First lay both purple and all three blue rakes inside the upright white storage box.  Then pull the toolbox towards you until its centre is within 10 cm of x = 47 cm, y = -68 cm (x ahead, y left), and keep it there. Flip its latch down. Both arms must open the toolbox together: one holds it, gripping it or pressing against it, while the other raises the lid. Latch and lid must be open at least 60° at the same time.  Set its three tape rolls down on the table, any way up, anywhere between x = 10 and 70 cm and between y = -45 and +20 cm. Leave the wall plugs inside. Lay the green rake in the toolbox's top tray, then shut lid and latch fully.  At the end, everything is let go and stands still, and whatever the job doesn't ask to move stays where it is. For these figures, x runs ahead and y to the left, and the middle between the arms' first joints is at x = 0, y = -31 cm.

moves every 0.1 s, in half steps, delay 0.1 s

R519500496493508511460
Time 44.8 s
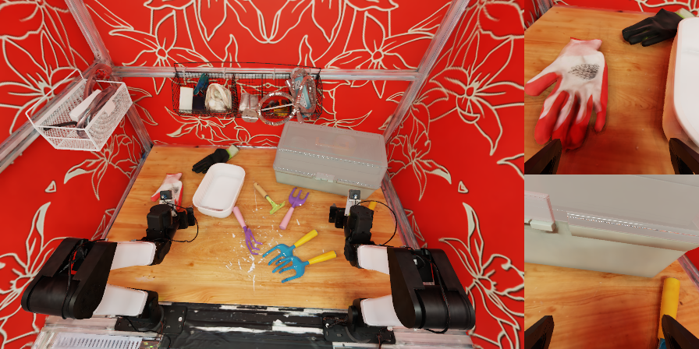C549 R580680372523541588597487481093 L419686373491549587599498511093

R537502492489518522460
R551498491485524529472
R552490495488528536492
R549496499485528538500
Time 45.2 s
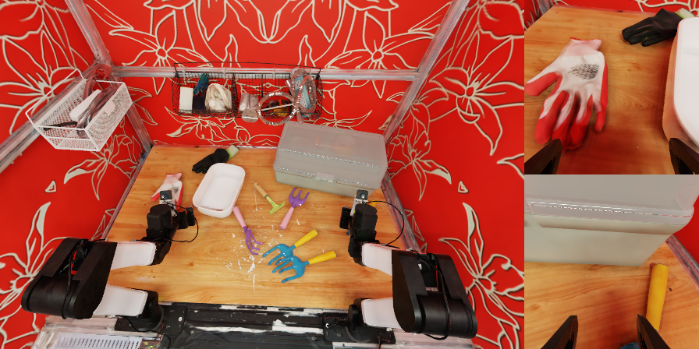C549 R586681370527548583596493473048 L419686373491549587599498511093

R548506496483526541500
R542512497483524539500
R535516498484522535500
R525520499485518531500
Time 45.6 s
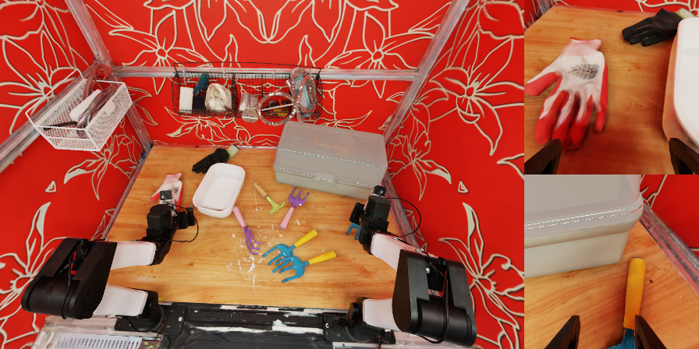C549 R595681370530558575591506459046 L419686373491549587599498511093

R512516501488512524500
R512510503492510519500
R511504505494508517500
R517502508495510515500
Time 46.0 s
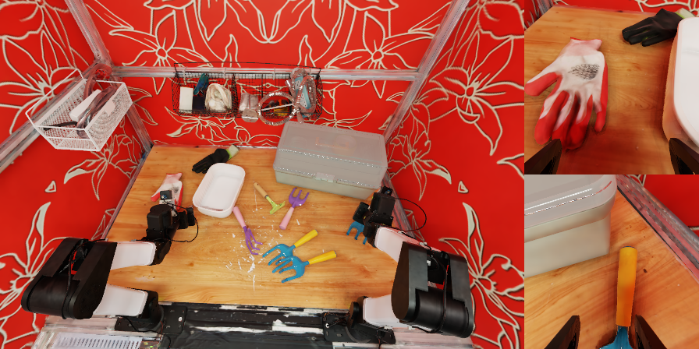C549 R598684369529566569587513452046 L419686373491549587599498511093

R519498508495510515500
R516498510495510515500
R517500508496510516500
R511498507497508512500
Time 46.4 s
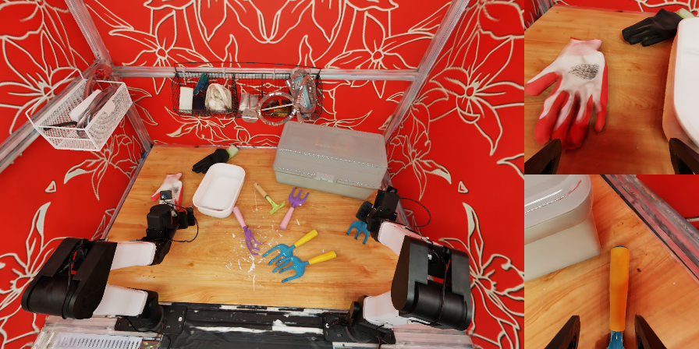C549 R601685370528570565583517447046 L419686373491549587599498511093

R505498505498504508500
R501494506
R500492508
R502490509
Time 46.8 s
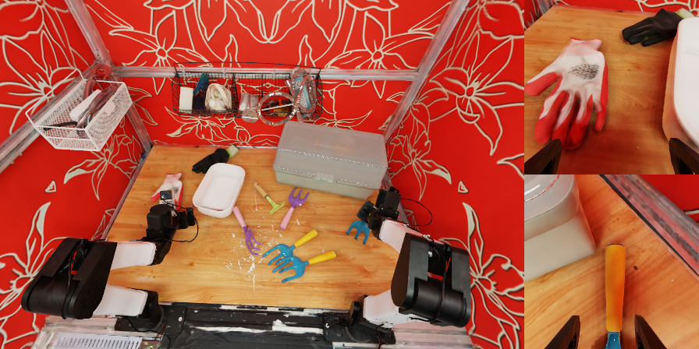C549 R602686369527572564581518445046 L419686373491549587599498511093

R502490509
R502490509
R501496504
hold
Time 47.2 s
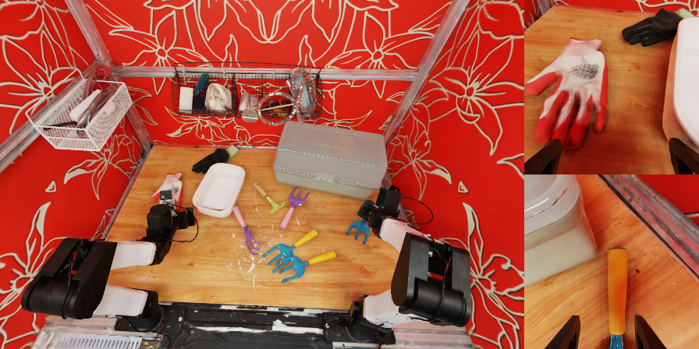C549 R602685371526572564581519445046 L419686373491549587599498511093

hold
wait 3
R505522505500504500500
R508546508500506500500
R510560510502506498500
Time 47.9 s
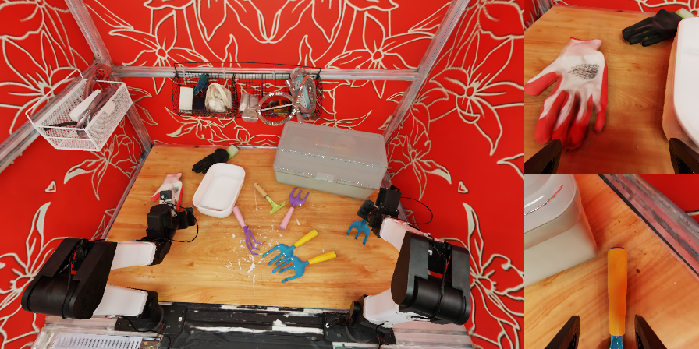C549 R602687371526573563581520444046 L419686373491549587599498511093

R508558510505504497500
R507534506505504497500
R507510506507504495500
R504500501505502495460
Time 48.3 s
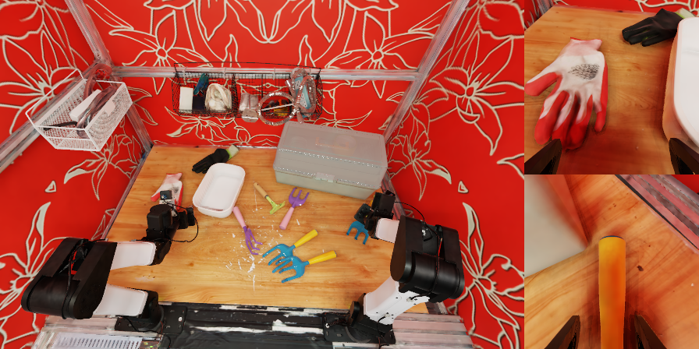C549 R602695373526574563580520443046 L419686373491549587599498511093

R503502497503502497460
R502506492500502498474
R502506492500502498480
R502506492498502498480
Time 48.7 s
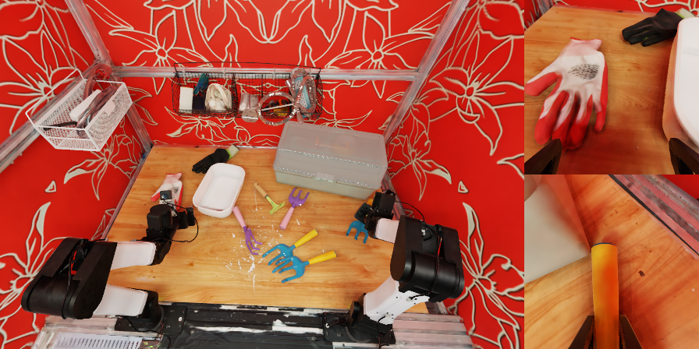C549 R603694373527572564580521443020 L419686373491549587599498511093

R502508492498502498480
R500484484
R497460475
R489438467
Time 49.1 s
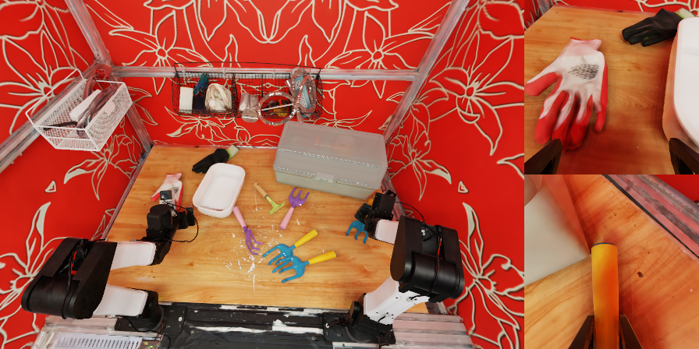C549 R603694373528571564579521443020 L419686373491549587599498511093

R484418470
R478418472
R472424471
R467424474
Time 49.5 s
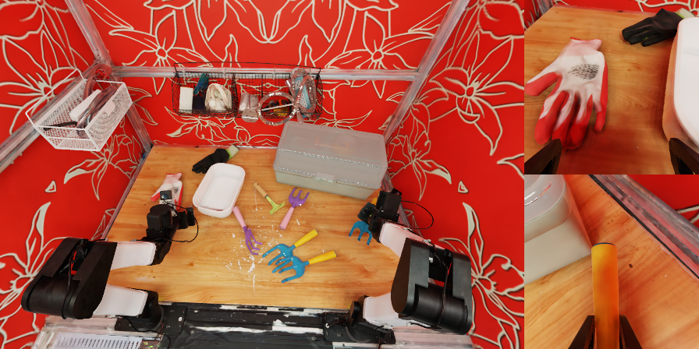C549 R602685368529571564579520442020 L419686373491549587599498511093

R464416478
R476432486
R487454493
R496474499
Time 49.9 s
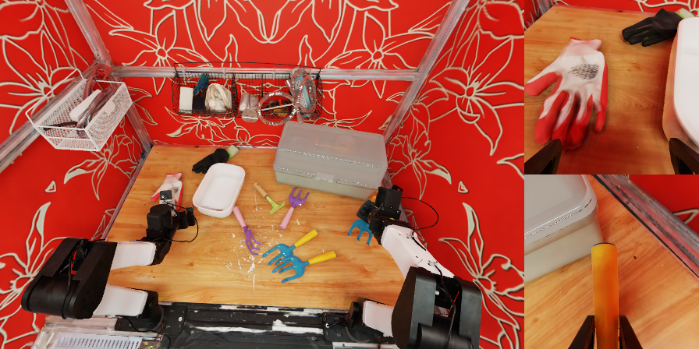C549 R597675364528572563579519442020 L419686373491549587599498511093

R497478503
R498472508
R499472512506498499490
R498478510
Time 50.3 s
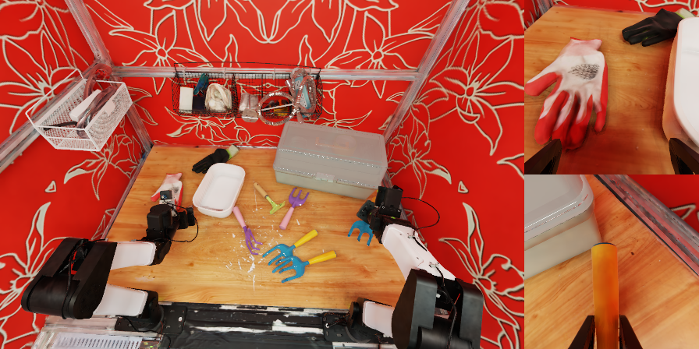C549 R597675363528573562579519441020 L419686373491549587599498511093

R499486506
R498492502
R498496502
hold
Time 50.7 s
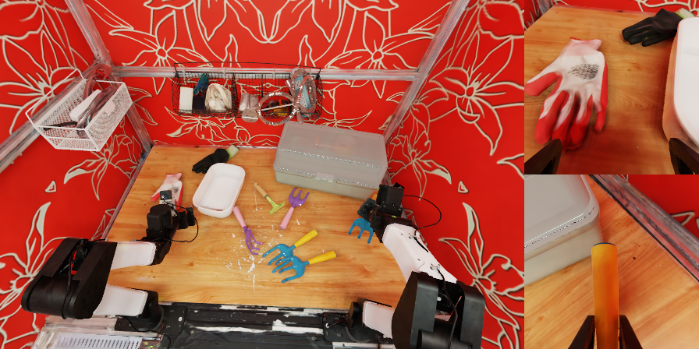C549 R597673364529572563579520442020 L419686373491549587599498511093

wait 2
R470496504502496502490
R442492503502494502490
R420488502503494505490
R420488499501498504490
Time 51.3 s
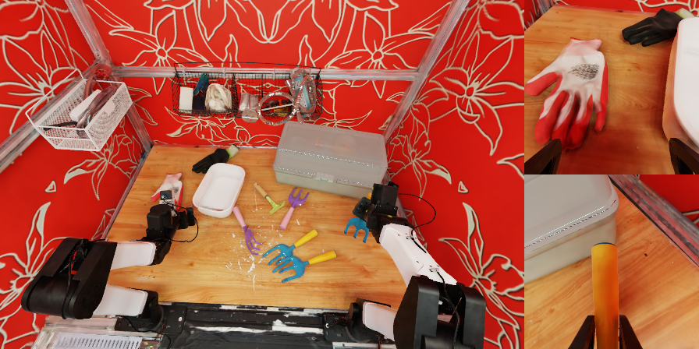C549 R590672365524572565582521446020 L419686373491549587599498511093

R430490494501502504490
R433492495499504504490
R433492495500504502490
R433492499502504502490
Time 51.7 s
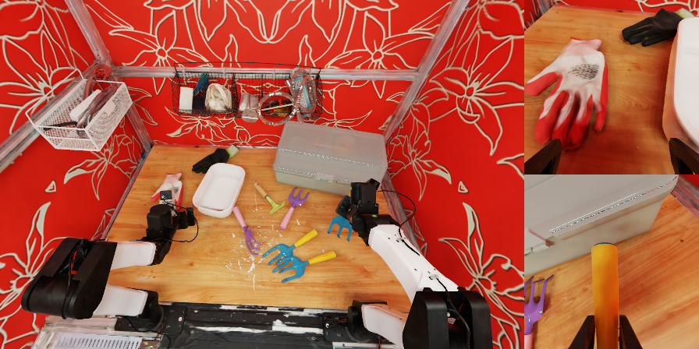C549 R574669365518571568584524452020 L419686373491549587599498511093

R434494502502504502490
R436498504500504502490
R437502508500504502490
R436508510498504502490
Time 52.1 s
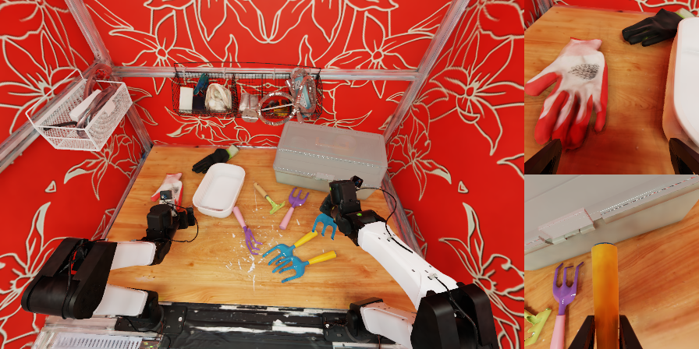C549 R560666366512570570586528457020 L419686373491549587599498511093

R436510512498504500490
R435510514500504500490
R435508516500504500490
R436508519500504500490
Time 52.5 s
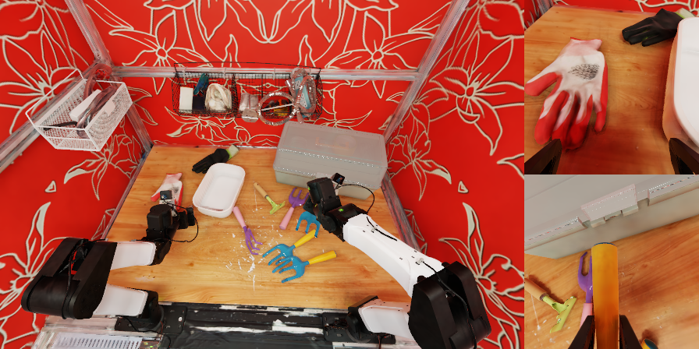C549 R545666368507570571587530461020 L419686373491549587599498511093

R436508522502504500490
R436510522502504500490
R434512522502504498490
R433510526502502500490
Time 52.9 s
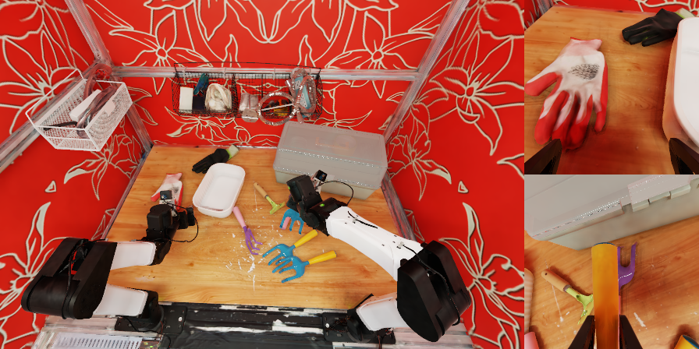C549 R532666371503570571588532465020 L419686373491549587599498511093

R432510528504502501490
R432510528504502501490
R432512530504502499490
R429512533504500499490
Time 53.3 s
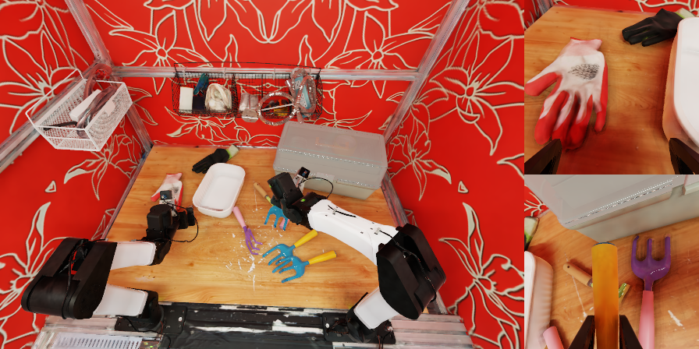C549 R518665374498569572588535468020 L419686373491549587599498511093

R430514536504500499490
R432516536504500499490
R432518538504500501490
R432520540504500501490
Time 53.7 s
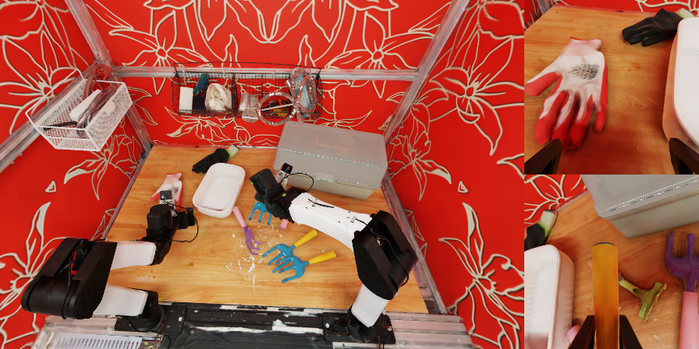C549 R505666379494568573589537472020 L419686373491549587599498511093

R431522542504498501490
R431524542502498498490
R431526544502496498490
R431528544502496498490
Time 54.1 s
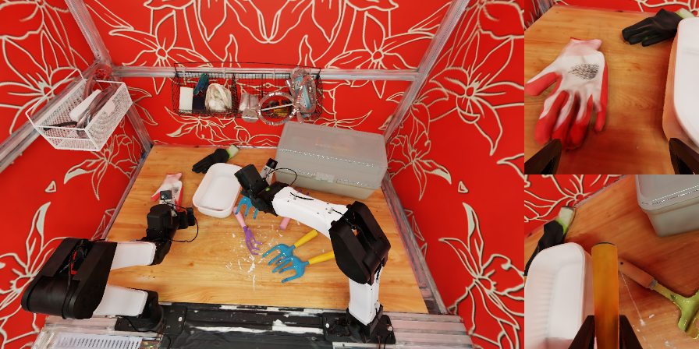C549 R492666386490566574588541476020 L419686373491549587599498511093

R433534542500496498490
R431538542498494498490
R432542540498494498490
R432544538497492497490
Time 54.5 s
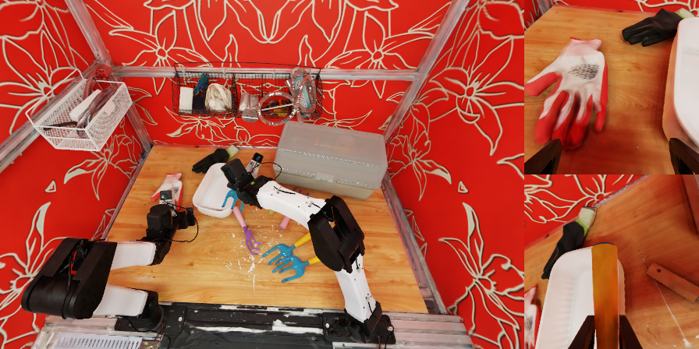C549 R479666394485563576587545480020 L419686373491549587599498511093

R458544523495494493490
R462546522495494493490
R467546519496494491490
R460544524495494493490
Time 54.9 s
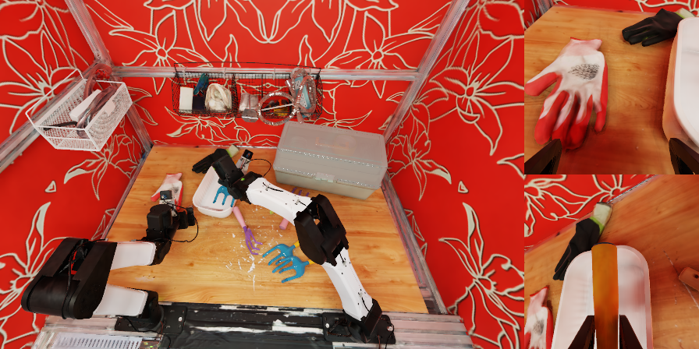C549 R470667399481562576587547483020 L419686373491549587599498511093

R472546514496494491490
R479548510494496490490
R484548507494496490490
R481544512496496491490
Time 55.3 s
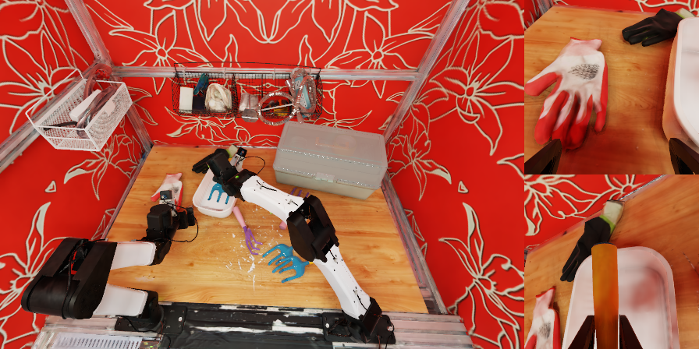C549 R465667402479561576587548485020 L419686373491549587599498511093

R484548509494496490490
R486550507494496490490
R488550506494496490490
R488550506494496490490
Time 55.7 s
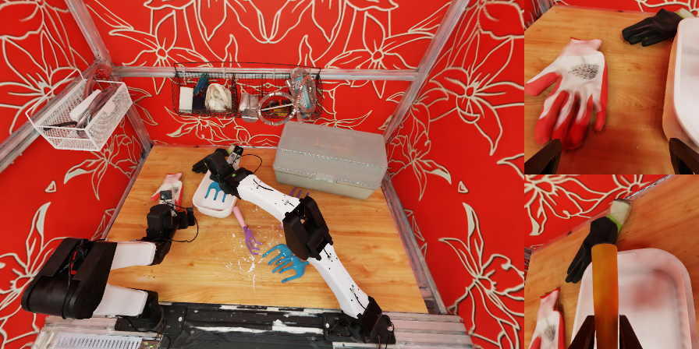C549 R461667404478561576586549487020 L419686373491549587599498511093

R486548507496496491490
R491546504496498491490
R498546502494498490490
R502546498494498490490
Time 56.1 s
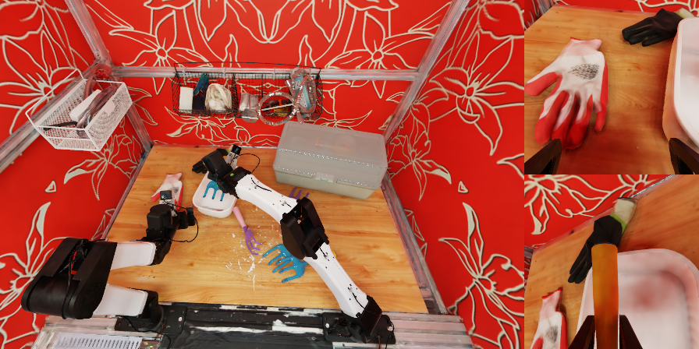C549 R459668405477560576586549488020 L419686373491549587599498511093

R502544500494500490490
R502544500496500491490
R502544500496500491490
R504542499496500491490
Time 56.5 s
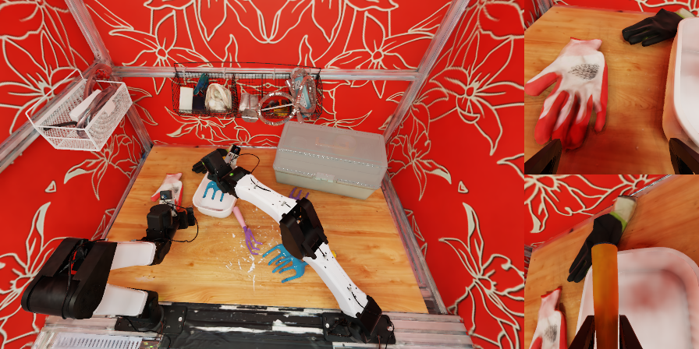C549 R459669405477561576587548487020 L419686373491549587599498511093

R504532499497500493490
R504520499
R504510499
R502504500
